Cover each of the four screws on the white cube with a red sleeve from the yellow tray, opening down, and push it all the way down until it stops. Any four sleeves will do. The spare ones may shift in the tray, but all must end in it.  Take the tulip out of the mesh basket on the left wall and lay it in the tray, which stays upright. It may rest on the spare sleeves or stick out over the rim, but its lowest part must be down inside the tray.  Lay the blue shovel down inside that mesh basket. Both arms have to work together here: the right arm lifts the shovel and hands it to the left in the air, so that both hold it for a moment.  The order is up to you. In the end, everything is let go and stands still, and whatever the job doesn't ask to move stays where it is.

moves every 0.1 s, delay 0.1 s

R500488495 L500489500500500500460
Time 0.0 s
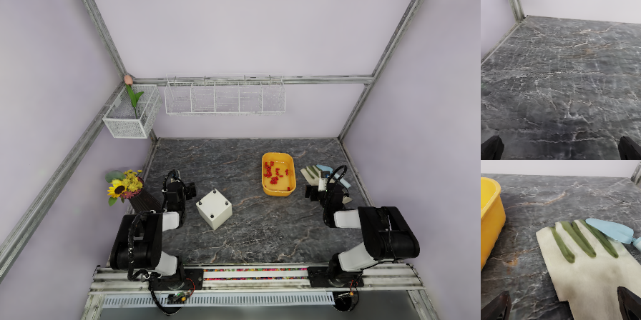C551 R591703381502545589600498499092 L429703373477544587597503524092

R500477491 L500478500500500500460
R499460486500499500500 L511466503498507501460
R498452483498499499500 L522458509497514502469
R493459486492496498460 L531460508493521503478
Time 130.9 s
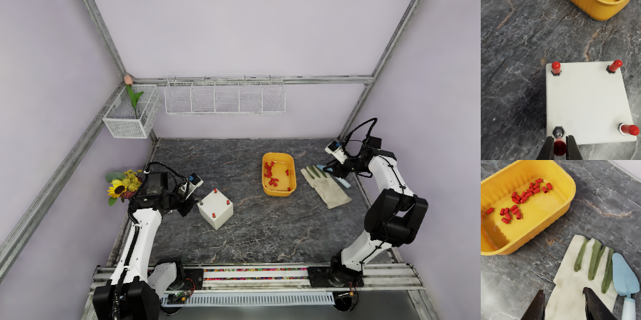C551 R596678384452576544571503571035 L456678342552571546569497427008

R536513508491509493500 L496501501501497503500
R536513508491509493500 L497502500500498503500
R537514508490510493500 L497501499
R544513512490512491500 L498501500
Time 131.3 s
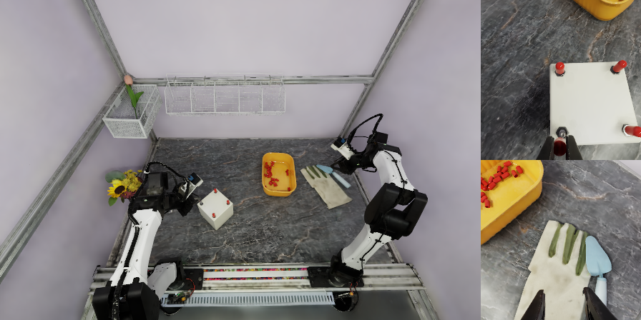C551 R607679389463581545576499565035 L456678342550572548570499428008

R536513508491510494500
R535519506490510494500
R536523507490511494500
R532523506491510495500
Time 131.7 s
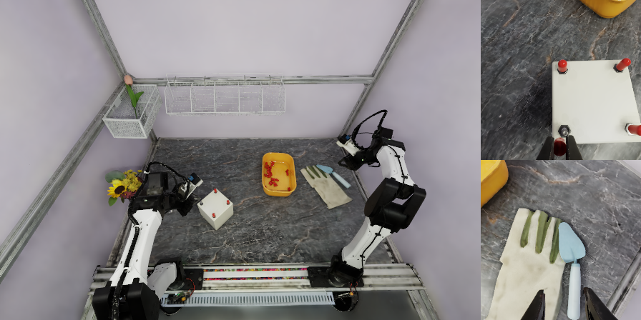C551 R618681394475586544581494558035 L455679343549573548570500429008

R524530503492508497500
R515532500494506499500
R511534502495504500500
R508536500495504501500
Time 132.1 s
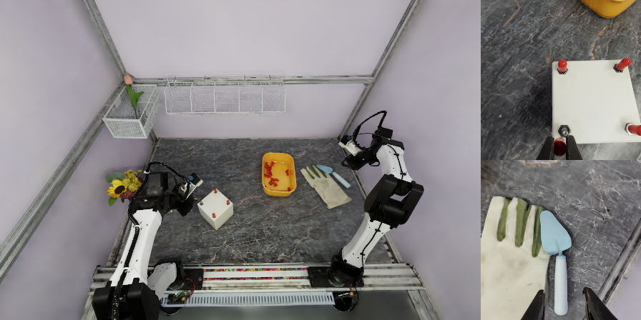C551 R623687396481588543584492554035 L455679343549573548570500429008

R506534500495503501500
R505530499496503502500
R504526499497503502500
R503525499497502502500
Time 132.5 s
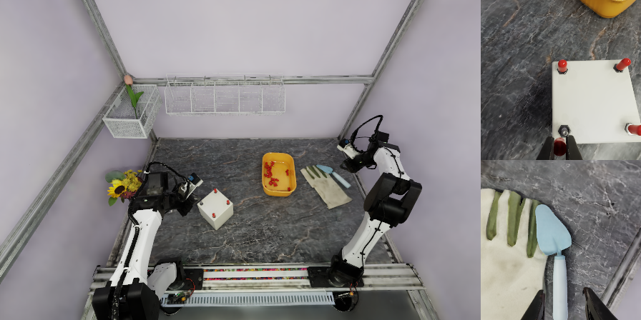C551 R624692397482589542584492554035 L455679343549573548570500429008

R502525498496502502500
R502524498496502502500
R502525498496502502500
R502523497495502503500
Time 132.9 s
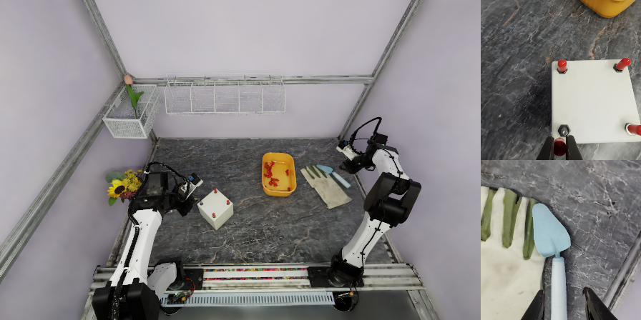C551 R624695397482588543584491554035 L455679342549573548570499429008

R502521497495502503500
R502517496496502503500
R502515496496502502500
R501515496496502502500
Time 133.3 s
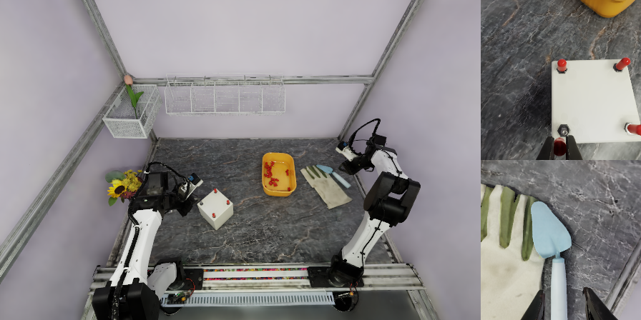C551 R624697397482589543584491554035 L455679342549573548570499429008

R501515495496502503500
R501514496496502502500
R501511496496501502500
R501505498
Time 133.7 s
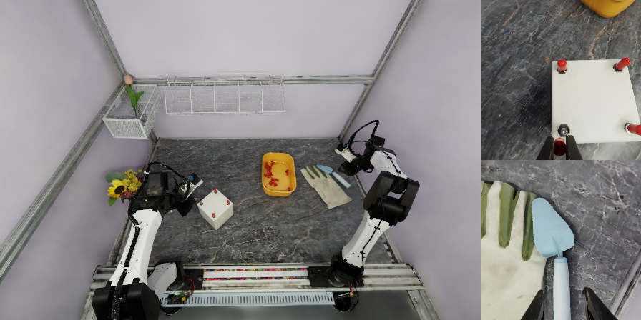C551 R624700397481590540585495553035 L455679342549573548570499429008

R501500498
R501498499
R501497500
R500497500
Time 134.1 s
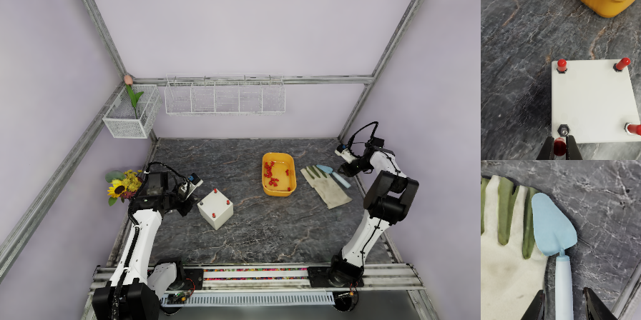C551 R624701396480590539585496553035 L455679342549573548570499429008

R500497501
R501497502
R501497502
R501497502
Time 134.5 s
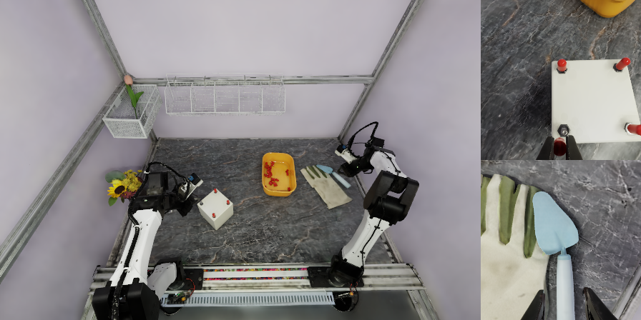C551 R624701396480590539585496553035 L455679342549573548570499429008

R501498501
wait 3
R500504501 L502502501
R500509502 L504504501
R500518503 L505506502
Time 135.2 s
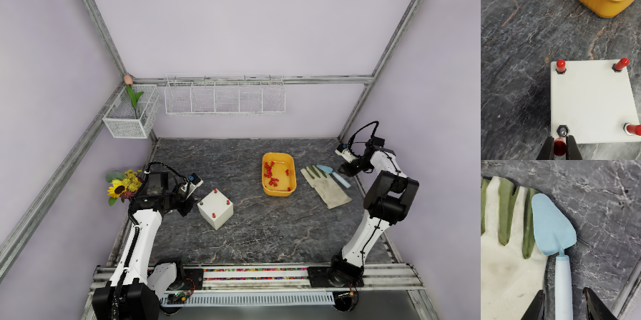C551 R624700396480590539585496553035 L456679342550573547569499428008

R499527505501499499500 L503508503
R498527503 L501509503
R497528502 L499510502
R498524503 L498509501
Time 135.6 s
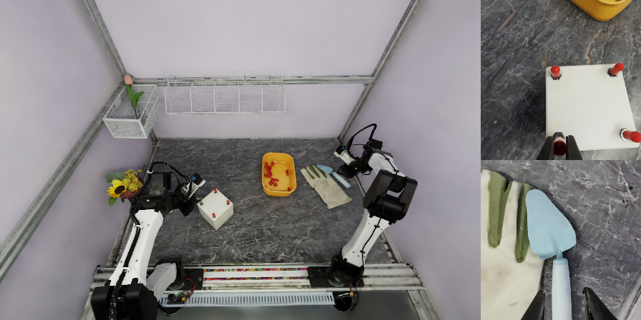C551 R625706397481590540585495553035 L458679343551572547569499427008

R498522503 L497510501
R497519502 L497509501
R496518501 L497509501
R496517500 L497508501
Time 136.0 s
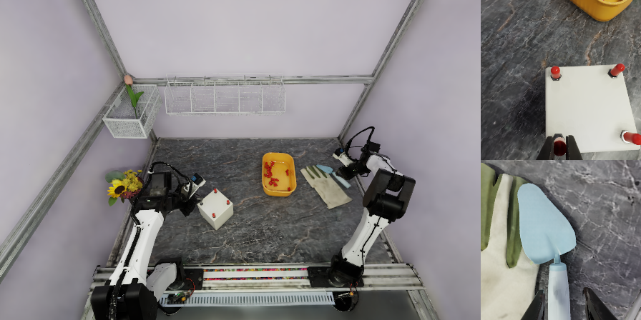C551 R626709398481589541585494552035 L458679343551572547569499427008

R497518499 L496508500
R496516499 L497507500
R496517499 L497505500
R496517498 L498502501
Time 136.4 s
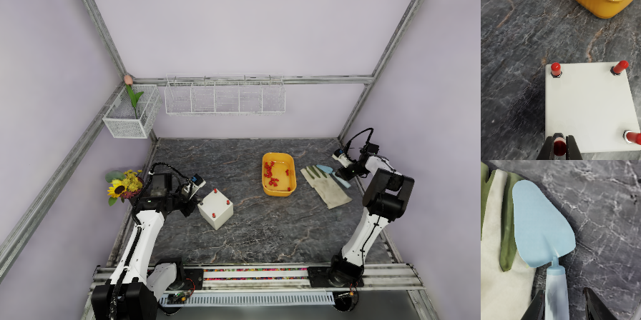C551 R626712399482589541585493552035 L457681343550573547570499428008

R495518498
R495516497
R495513498
R495510498
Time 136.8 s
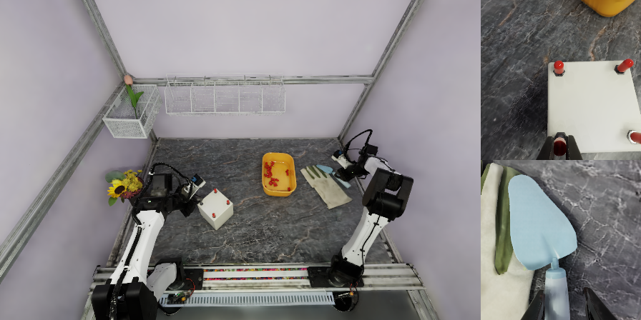C551 R626714399482589541585493552035 L457681343549573548570499429008

R495509498
R495510497
R495510497
R495509497
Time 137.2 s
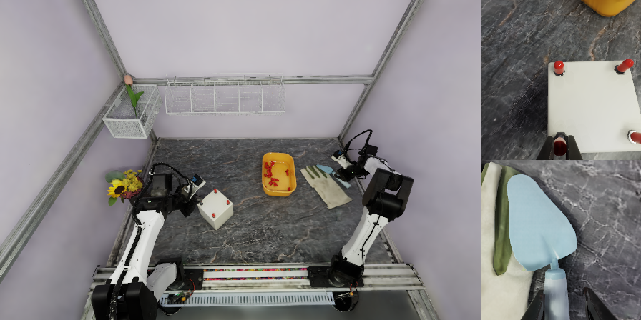C551 R626715398482589541585493552035 L457681343549573548570499429008

R496506499
R497502500
hold
hold
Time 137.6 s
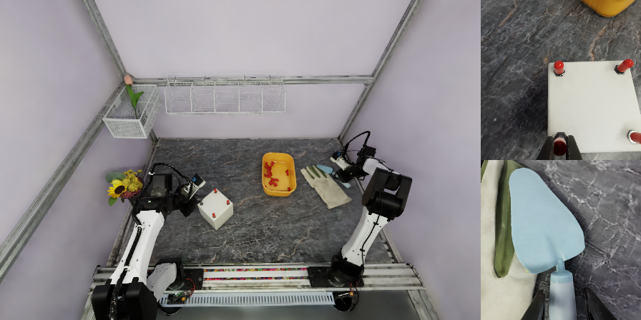C551 R625716398481590540585494553035 L457681343549573548570499429008

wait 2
L500501500
hold
L500502499
L500503499
L500503500
L500503501
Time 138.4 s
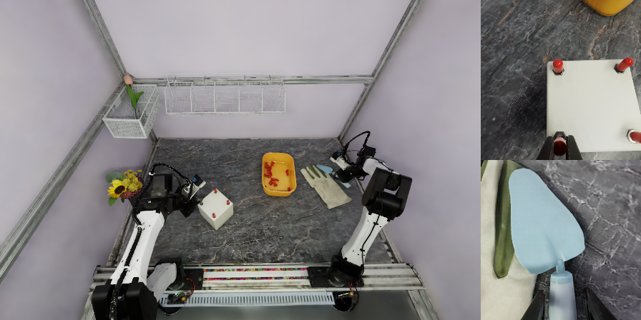C551 R625716398481590540585494553035 L457682343549573547570499429008

L500502501
L500502501
L500503501
L500504501
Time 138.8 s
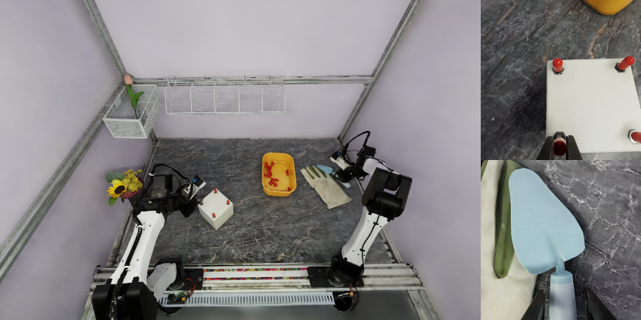C551 R625716398481590540585494553035 L457683343549573548570499429008

L500506501
L500506500
L500505500
L499502501
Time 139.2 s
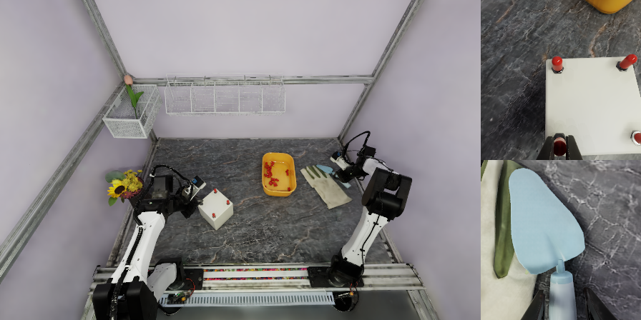C551 R625716398481590540585494553035 L457684343549573548570499429008

hold
hold
R500499500500499500495 L499502501
R500499500500499500495 L500504501
R500499501500499500491 L500506500
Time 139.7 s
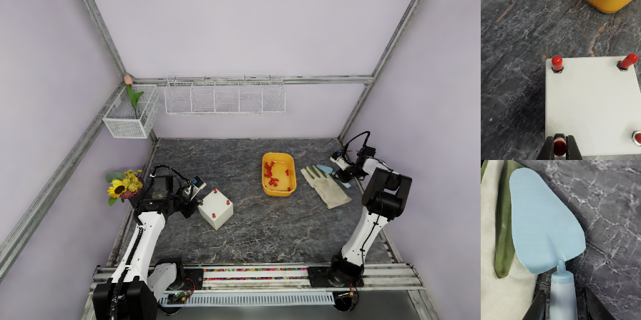C551 R624716398481590540585495553031 L457684343549573548570499429008

R501499502501499499491 L500506501
R501499502501499499491 L499506501
R502498503502500499491 L499506500
R502498503502500499491 L499506499
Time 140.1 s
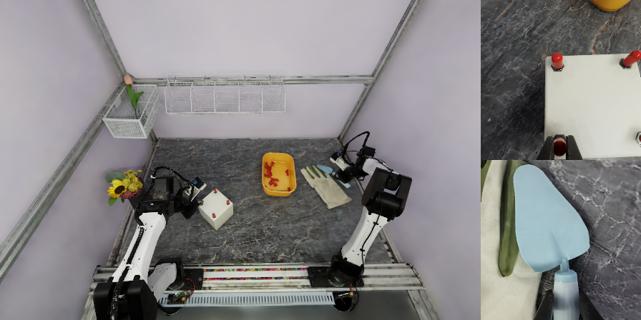C551 R624717397481590539585496553020 L457686343549573548570499429008

R502498503501500499491 L500505499
R502498503501500499495 L500506498
R502499502501500499495 L499507497
R502499502501500499495 L499507497
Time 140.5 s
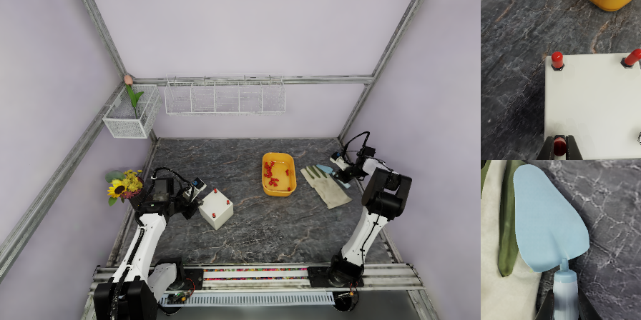C551 R624716397481590539585495553019 L457686343550572549570501428008

R501499502501500499506 L499507497
L499507497
L499507497
L499507496
